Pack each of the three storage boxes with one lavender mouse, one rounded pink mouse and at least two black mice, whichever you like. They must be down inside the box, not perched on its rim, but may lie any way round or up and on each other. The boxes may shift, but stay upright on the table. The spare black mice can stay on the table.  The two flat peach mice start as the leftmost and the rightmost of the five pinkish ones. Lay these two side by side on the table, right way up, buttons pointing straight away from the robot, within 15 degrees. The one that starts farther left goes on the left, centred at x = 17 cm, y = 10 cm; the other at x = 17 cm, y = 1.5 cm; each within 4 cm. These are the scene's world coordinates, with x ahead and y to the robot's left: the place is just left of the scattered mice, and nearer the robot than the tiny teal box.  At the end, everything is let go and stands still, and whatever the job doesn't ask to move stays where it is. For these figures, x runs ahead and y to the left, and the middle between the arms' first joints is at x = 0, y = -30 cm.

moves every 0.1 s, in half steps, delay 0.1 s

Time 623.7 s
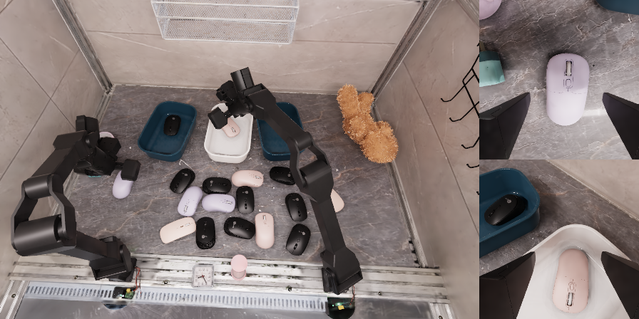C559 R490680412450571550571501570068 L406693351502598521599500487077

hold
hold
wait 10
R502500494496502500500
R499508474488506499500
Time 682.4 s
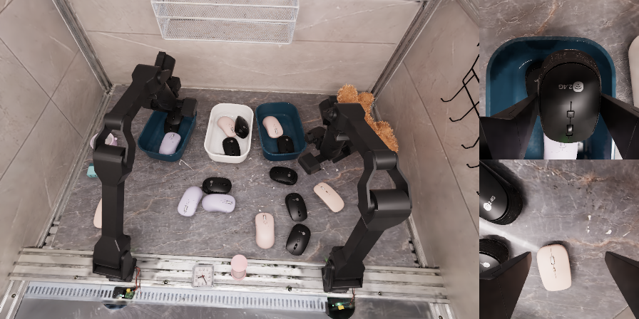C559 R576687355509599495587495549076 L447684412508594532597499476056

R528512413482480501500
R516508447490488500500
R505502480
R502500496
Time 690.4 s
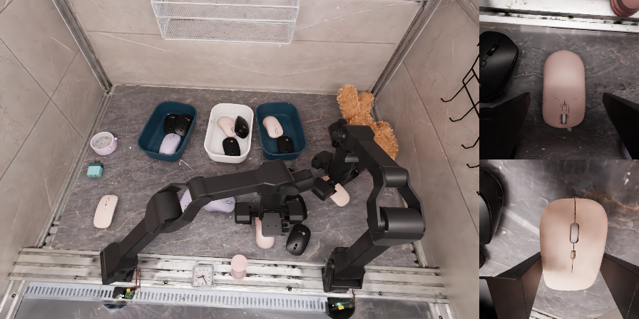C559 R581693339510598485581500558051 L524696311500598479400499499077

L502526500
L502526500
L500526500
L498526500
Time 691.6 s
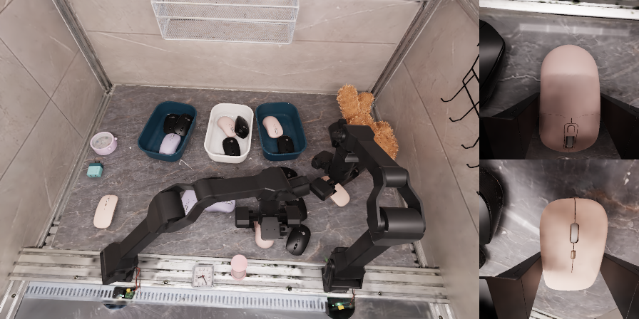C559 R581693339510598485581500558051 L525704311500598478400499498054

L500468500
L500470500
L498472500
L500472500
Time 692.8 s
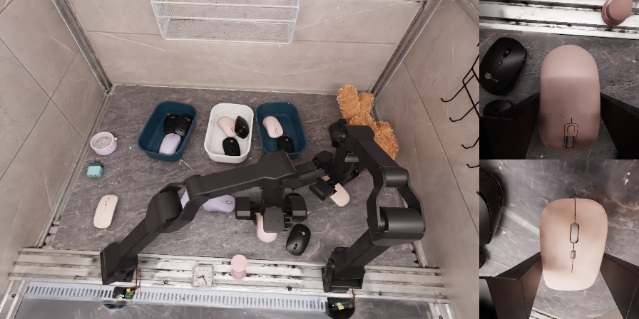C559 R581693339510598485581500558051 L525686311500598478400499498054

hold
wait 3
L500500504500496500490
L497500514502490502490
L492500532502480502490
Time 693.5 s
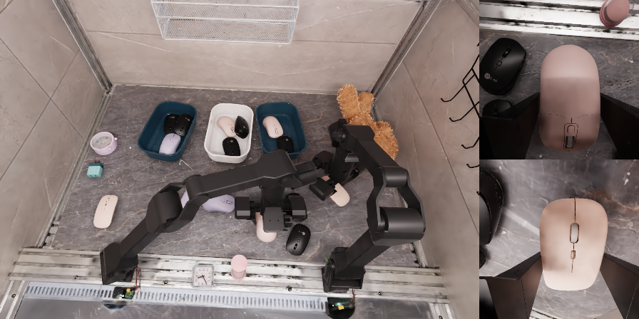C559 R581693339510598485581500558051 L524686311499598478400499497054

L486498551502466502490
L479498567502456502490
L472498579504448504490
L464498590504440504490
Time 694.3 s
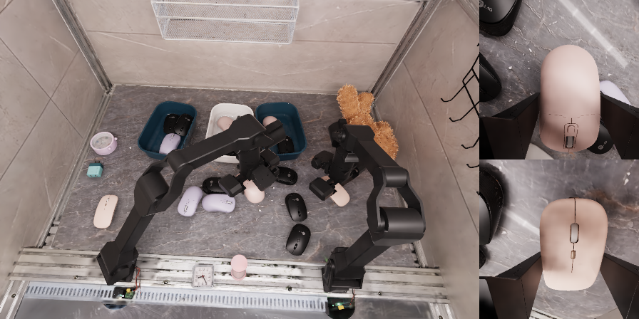C559 R581693339510598485581500558051 L511686341508599486428496431054

L415498610502412504490
L405498607502410502490
L399496599504410500490
L390496593502408500490
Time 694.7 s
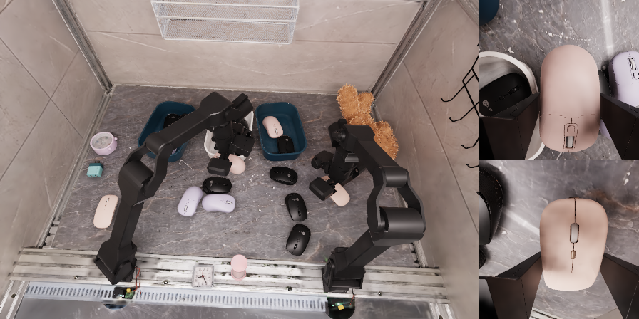C559 R581693339510598485581500558051 L494685363512599495481497402054

L386496585502408500490
L381498578502412500490
L379496570502414500490
L383496558502418498490
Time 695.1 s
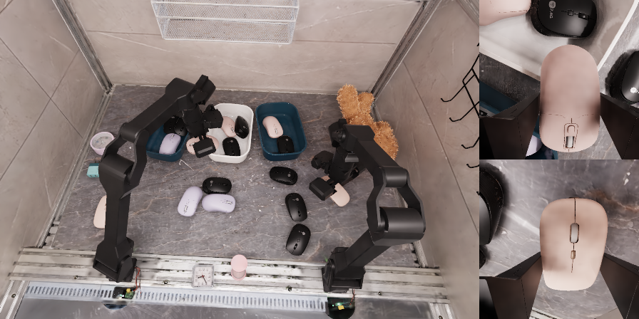C559 R581693339510598485581500558051 L471685379512599504542499409054

L386498545502422496490
L394496537504428496490
L401496531504434498490
L411496524502442498490
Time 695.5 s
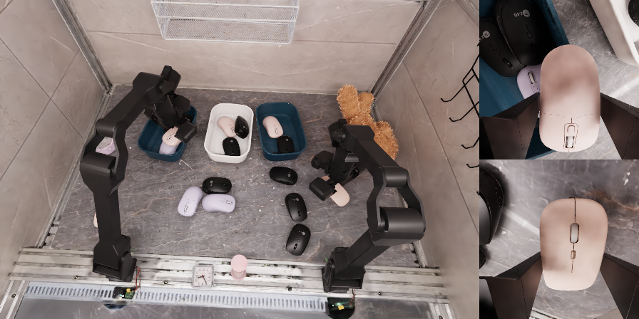C559 R581693339510598485581500558051 L449684388509599512582500443054

L423498518502450498490
L438498511502460498490
L454498506502472498490
L474500503502484498490
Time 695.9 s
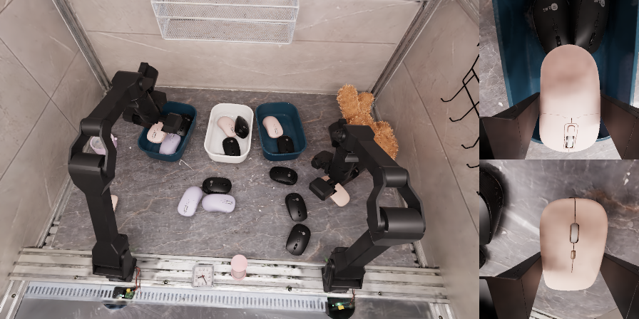C559 R581693339510598485581500558051 L435684391505599516596499473054

L490500502502494500490
hold
hold
hold
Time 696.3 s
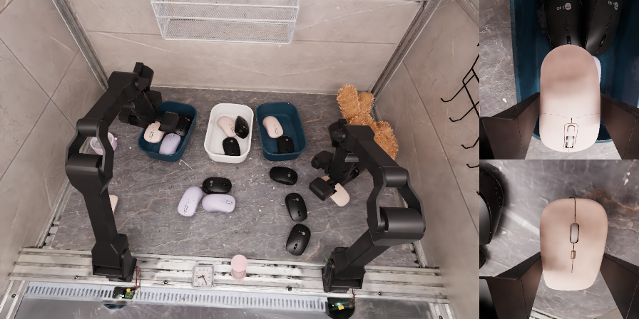C559 R581693339510598485581500558051 L433684392505598517597499477054

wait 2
R494498504
R473498513500502500490
R443496525500504502490
R417496530502506502490
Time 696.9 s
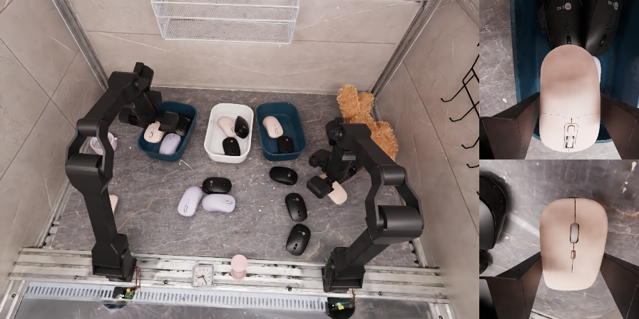C559 R577693342510598486582499558051 L433684392505598517597499477054

R393496529502508502490
R373496524502508502490
R359498515500510502490
R354500501500510502490
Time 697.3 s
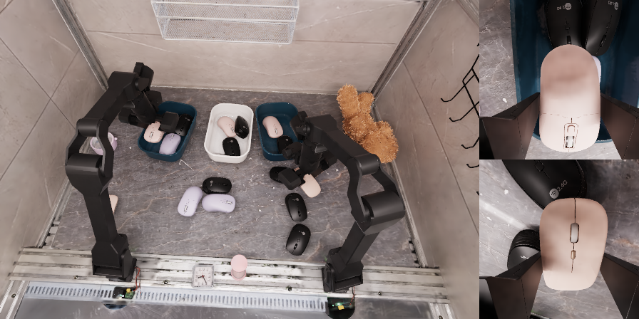C559 R555692347509599487584499554051 L433684392505598517597499477054

R359502487498510502490
R371502474498508500490
R388502469498508500490
R417502470498506500490
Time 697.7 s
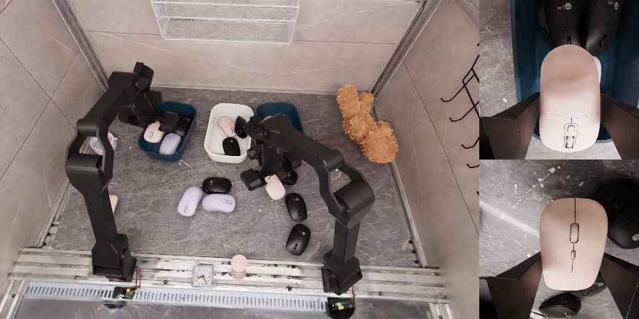C559 R528693343508599486587500548051 L433684392505598517597499477054

R451502480
R482502493
R496502498
hold
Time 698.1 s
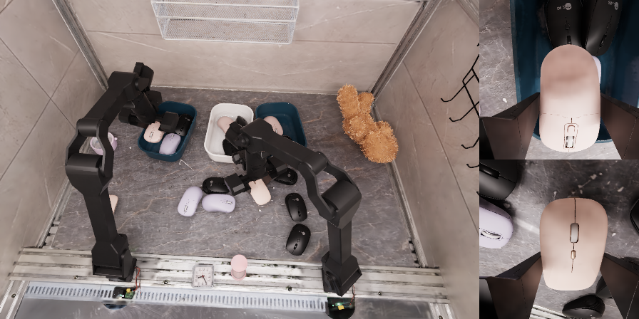C559 R519693340507599485588500547051 L433684392505598517597499477054

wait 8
R500508502 L498508500
R500518500 L500514500
R500524500 L500518500
R498526500 L500520500
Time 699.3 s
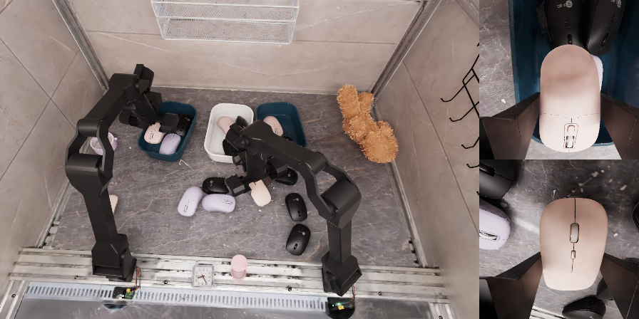C559 R519695340508598485588500547051 L433686392505598517597499477054

R500524500 L500520500
R500526500 L500522500
R500526500 L500522500
R500524500 L500520500
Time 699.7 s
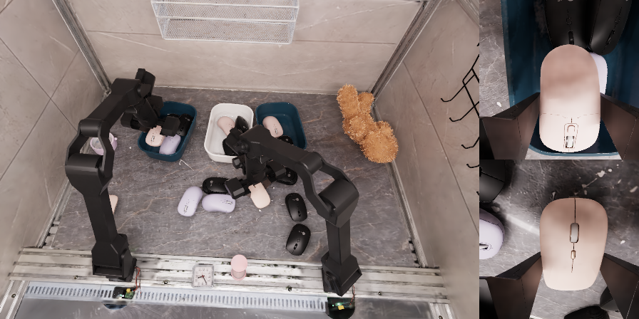C559 R519700340508598485588500547051 L433689392505598517597499477054

R500522500 L500518500
R500520500 L500514502
R500514500500500498518 L500512500498500500515
R500508500500500498518 L500508500498500500515
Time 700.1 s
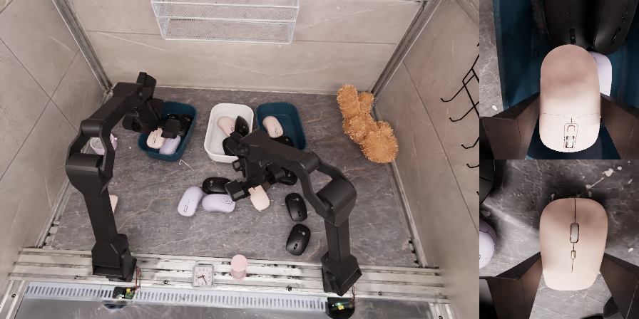C559 R519704340508598485588500547052 L433693392505598517597499477055

R500496500500500500514 L500498500500500500512
R500486500 L500490500
R500476500 L500484500
R500472500 L500482500
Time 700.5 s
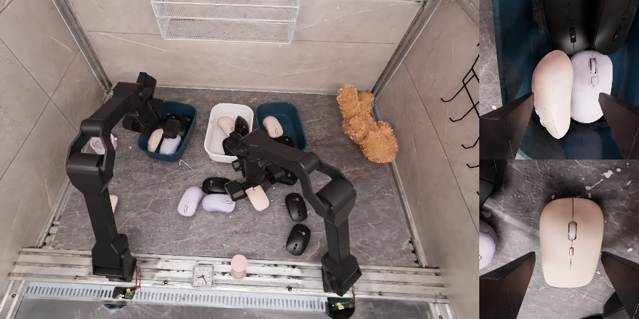C559 R519703340508599485588500547068 L433692392505599516597499477068

R500470500500500500508 L500482500
R500470500500500500508 L500480500
R500470500500500500505 L500480500
R500470500 L500480500
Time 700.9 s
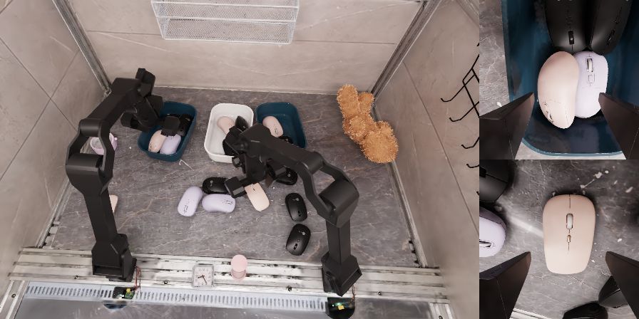C559 R519697340508599485588500547078 L433688392505599516597499477068

R500482500 L500490500
R500494500 L500496500
hold
hold
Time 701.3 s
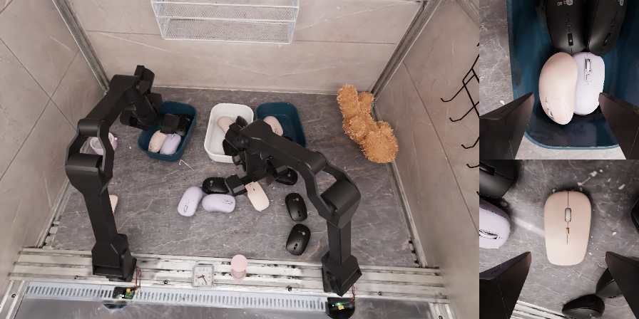C559 R519694340509598485588500547077 L433686392505598517597499477068

hold
R504498500500502502500
R520492499506506504500
R540486498512510505500
R560484495516512507500
R574486491520516509500
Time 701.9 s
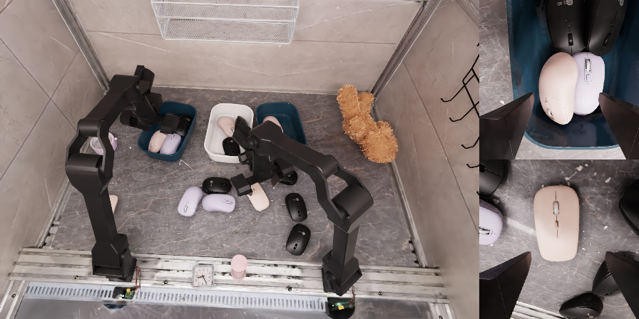C559 R524692339505599489591500543077 L433686392505598517597499477068

R581492482522518509500
R581498476524520509500
R579506472524520507500
R571512471524518507500
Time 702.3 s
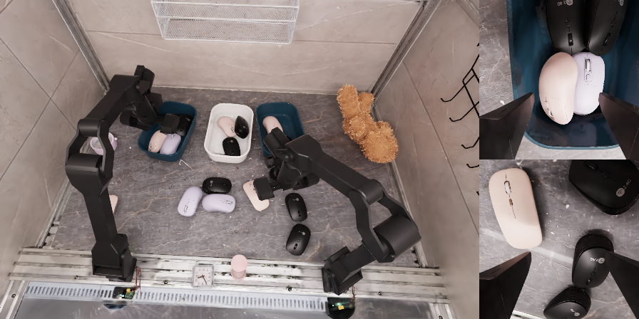C559 R540690335498600505595500530077 L433686392505598517597499477068

R559514471520516505500
R545516478516512503500
R527510487510508502500
R510504494
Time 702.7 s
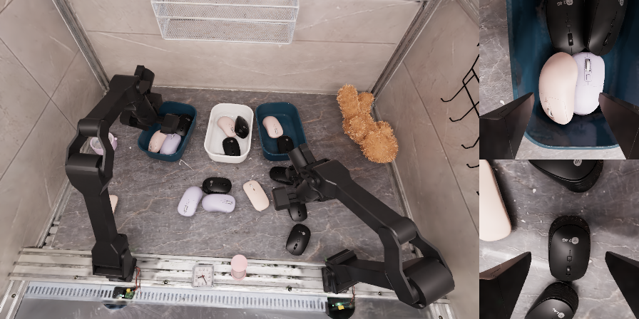C559 R551693330496598519598500521077 L433686392505598517597499477068

hold
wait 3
L506498496
L525498481
L550498460
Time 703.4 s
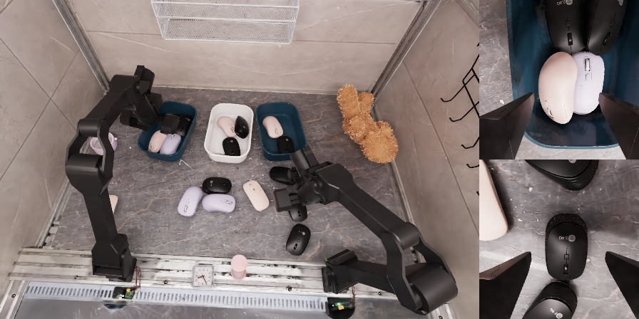C559 R552693330496598520598500520077 L434686391505599517597499477068

L571496439500502500500
L582498418
L585502400500504500500
L579508384
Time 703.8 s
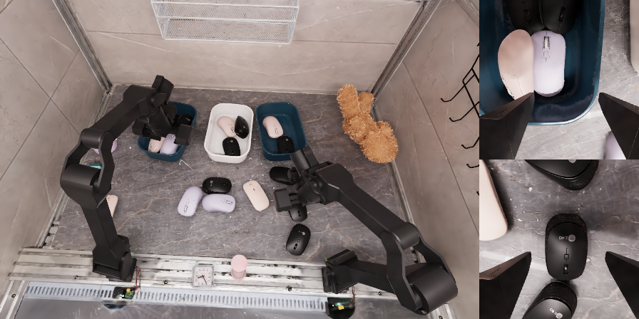C559 R552693330496598520598500520077 L448685378505598517597500476068

L570512375500504500500
L556518371502504500500
L542524374502504498500
L527528383502504498500
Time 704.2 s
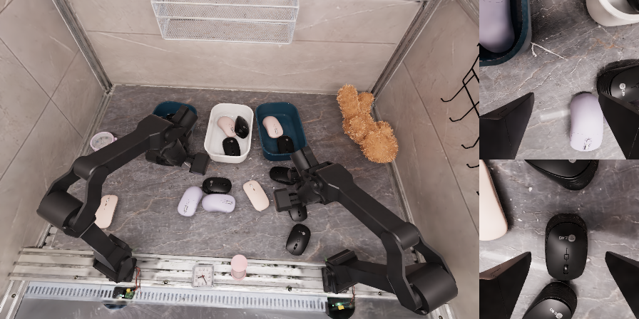C559 R552693330496598520598500520077 L461687353505598518596500473068

L513530395
L504528416502502500500
L499522438
L498514464500502498500
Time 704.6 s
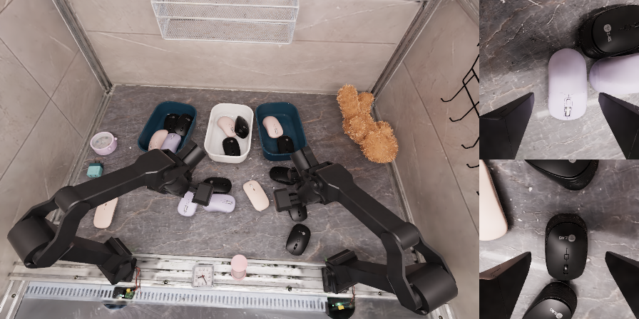C559 R552693330496598520598500520077 L464692333506598519596500471068

L499506486
L500502496
hold
hold
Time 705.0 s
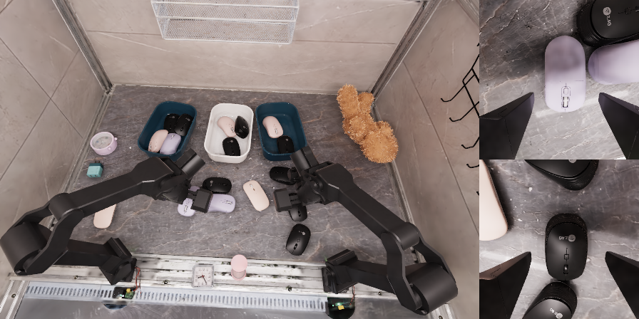C559 R552693330496598520598500520077 L464693330507598519596499471068

hold
R500510502 L500510500
R500520502 L500520500
R502526500 L500524500
R502526500 L500526500
R500526498 L500526500
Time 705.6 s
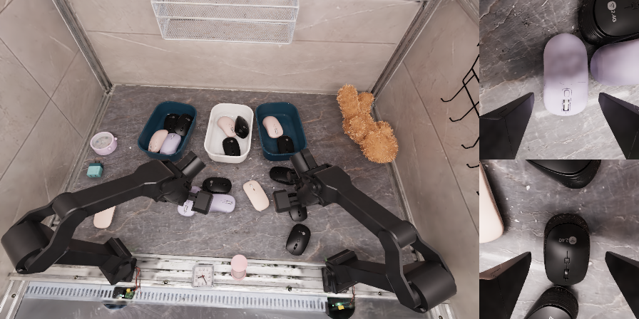C559 R552697330496598520598500520077 L464696330507598519596499471068

R500526498 L500526500
R500526498 L500524498
R502526500 L500524500
R502522500 L500522500
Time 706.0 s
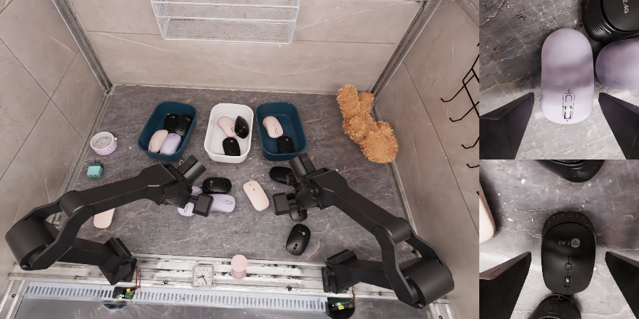C559 R552701330496598520598500520077 L464701330507598519596499471068

R500520500 L500520500
R500514498500500500463 L500512498500500502471
R500510498500500500463 L500508500500500500471
R500498498498500500477 L500496500500500500483
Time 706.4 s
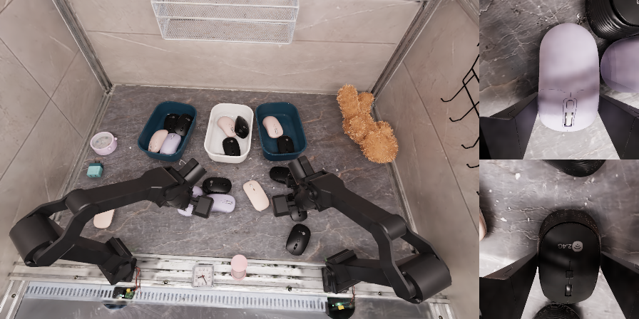C559 R552704330496598520598500520059 L464704330507598520596499471056

R502488498498500500484 L500488500500500500485
R502480498500500500484 L500480500500500500485
R500476500500500500484 L502474500500500500485
R500474498 L500474500
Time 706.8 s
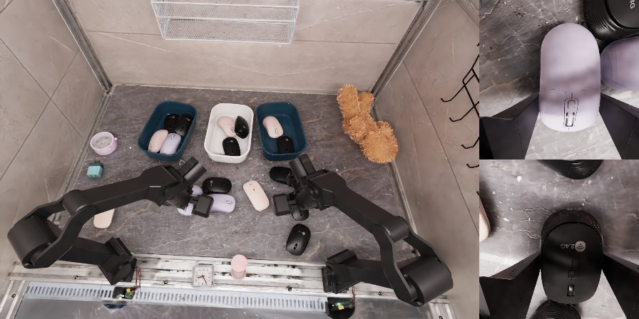C559 R552702330496598520598500519056 L464702330507598519596499471055

R500474500 L500474500
R500474500 L500474500
R500474500 L500474500
R500474500 L500474500
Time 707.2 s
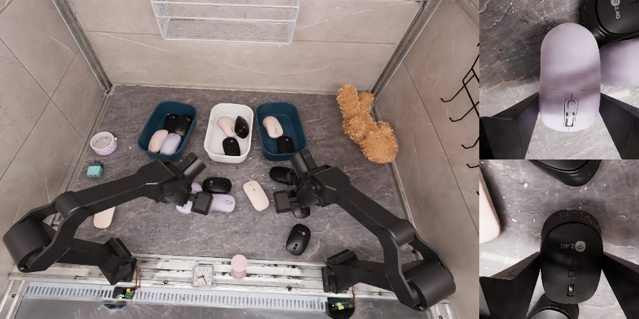C559 R552697330496598520598500519056 L464697330506598519596499471055

R500474498 L500474500
R500486498 L500484500
R500496500 L500494500
hold
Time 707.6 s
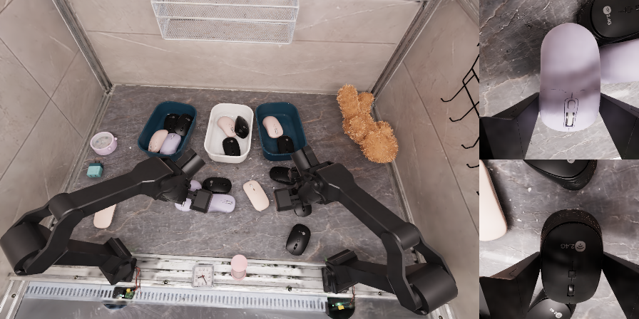C559 R552693330496598520598500520056 L464693330506598519596499471055

hold
R498498504
R495492518502502500490
R492482536504502500490
R487472555506502502490
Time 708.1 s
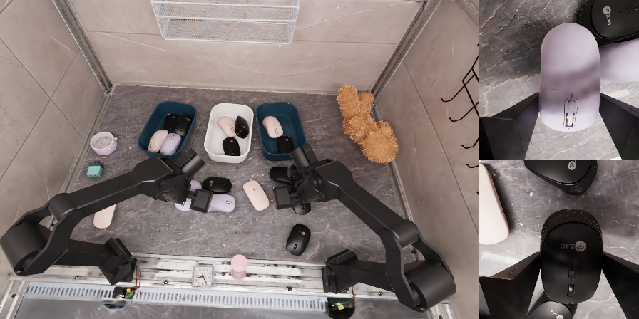C559 R551692332496598520598500519056 L464693330506598519596499471055

R485468571508502502490
R482466587508502502490
R481464599510502502490
R481464609512502503490
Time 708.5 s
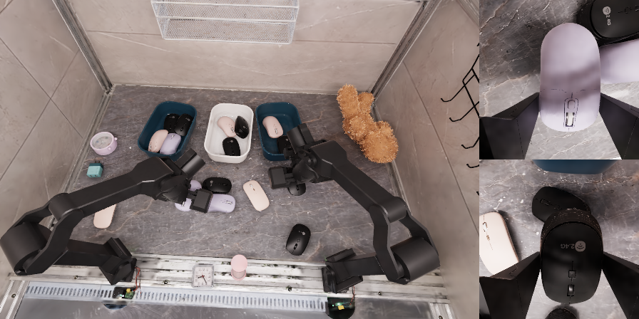C559 R547686348495597525598501517056 L464693330506598519596499471055

R483466617512502503490
R486470625512504501490
R490478625512504501490
R494484622512504501490
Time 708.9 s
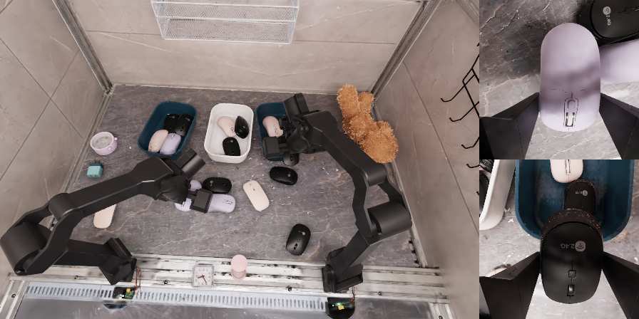C559 R544680371494594533599501515056 L464693330506598519596499471055

R498490620512504501490
R499496614512504501490
R505500606512502501490
R508504596512502499490
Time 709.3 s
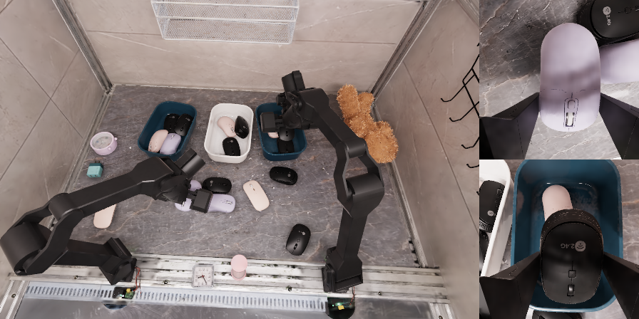C559 R543679395493591541599501513056 L464693330506598519596499471055

R510506584510502500490
R509508570508504500490
R509508556508504500490
R508508540
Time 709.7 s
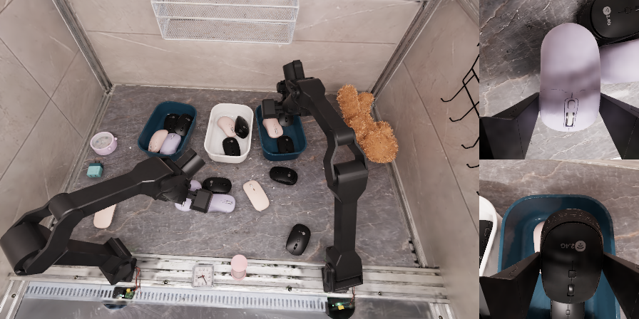C559 R545681411494588547599501511056 L464693330506598519596499471055

R505506522
R502502510
hold
hold
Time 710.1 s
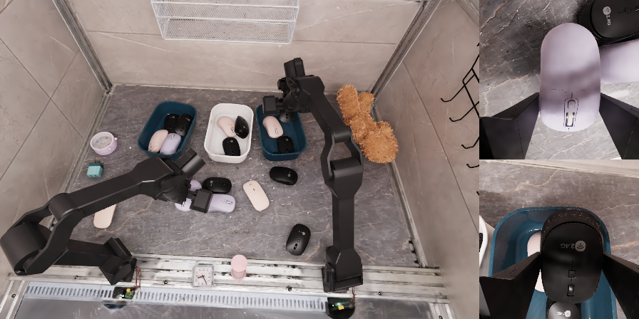C559 R546682415495587549600500510056 L464693330506598519596499471055

hold
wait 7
L502498504
L509492514
L519482529502498500490
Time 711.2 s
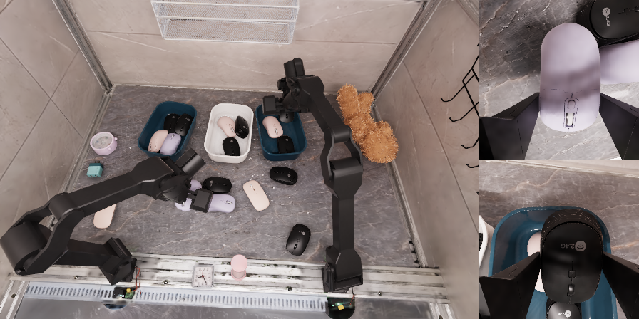C559 R546682415495587549599500510056 L464692331506598519596499471055

L528476543502496500490
L535472554502494500490
L539468564502492500490
L544470574502492498490
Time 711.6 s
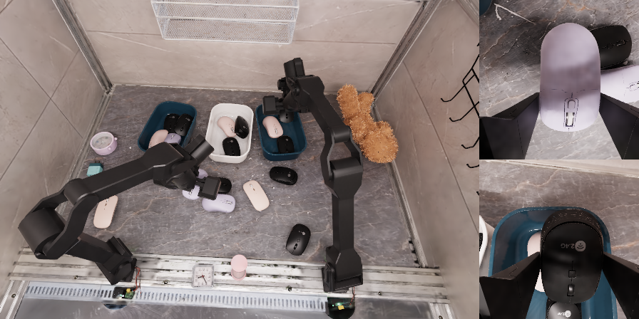C559 R546682415495587549599500510056 L470688340506598520596500474055

L546472582502492498490
L546476586502492500490
L544480586502492500490
L540486586502492500490
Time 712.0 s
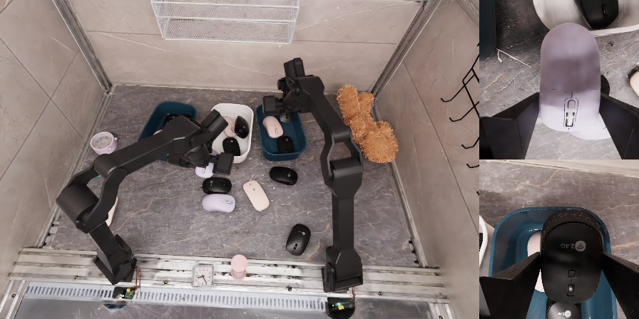C559 R546682415495587549599500510056 L479683356505597522598500479055

L536492586504492500490
L532498581504492500490
L528504575502492498490
L521508565500492498490
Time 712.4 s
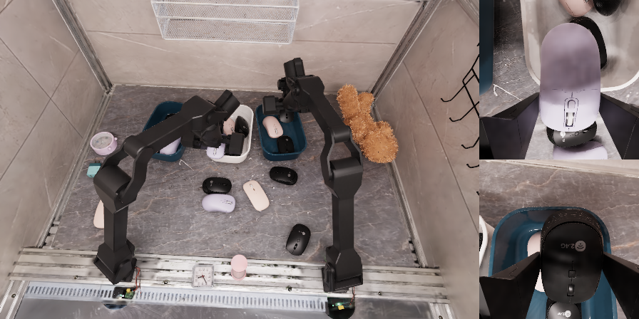C559 R546682415495587549599500510056 L486682373504597524599500485055

L515510557502494500490
L512510543502496500490
L509506532
L505504520
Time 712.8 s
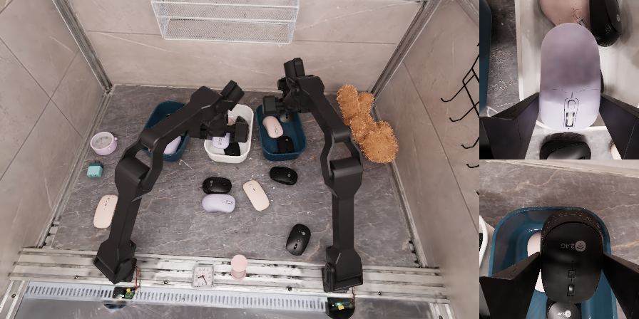C559 R546682415495587549599500510056 L489685383503597525599500489055

L500502508
hold
hold
hold
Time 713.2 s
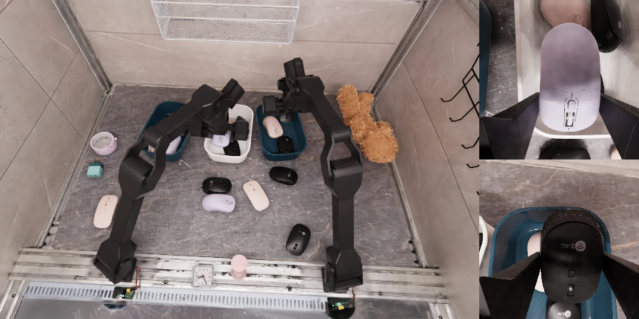C559 R546682415495587548599500510056 L489685385503597525599500490055

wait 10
R500508500 L502510500
R500516500 L500520502
R498520498 L500528500
R500518500 L500526500
R500518500 L500526500
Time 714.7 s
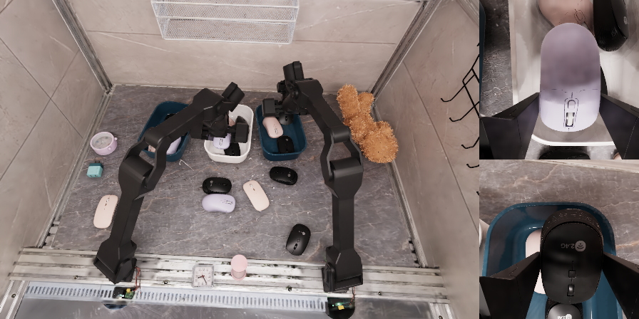C559 R546685415495587548599500510056 L489689385503597525599500490055

R500518500 L500526500
R500518502 L500524500
R500518502 L500520500
R500520500 L500514500500498500514
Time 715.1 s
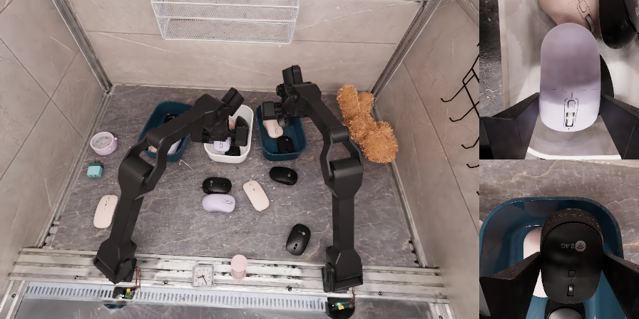C559 R546688415495587549599500510056 L489694385503597525599499490055

R500520500 L500508500500498500514
R500518500 L500496498500500500512
R500518500 L500488498
R500512500500500500514 L500478500
